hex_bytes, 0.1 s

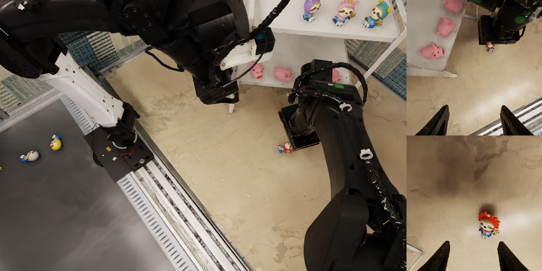R 238 621 296, 9 98 18, 28 15 -95, 59. L 53 428 309, 52 84 12, 20 1 -98, 59. Camera 700, 0 91 42, 100 0 0

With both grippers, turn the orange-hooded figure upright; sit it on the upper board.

8008008007FD7FC8076008008008008008008005D1
